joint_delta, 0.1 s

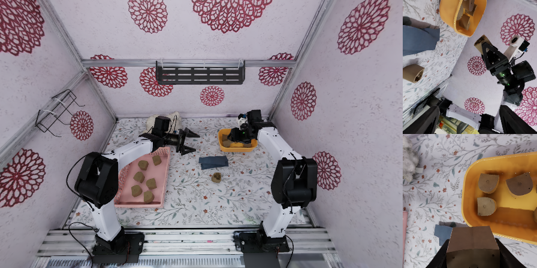R joints 2 107 88 -42 -23 9, 456 -219 152, 44 40 -80, 10 -91 -41, 45. L joints -22 113 82 -7 61 -83, 393 -15 195, 2 -95 -30, 45 -26 85, 71. Camera -52 -41 799, 64 -1 -77, -1 -100 0

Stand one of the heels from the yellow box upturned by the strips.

R503402359662403537485 L500500500500500500501
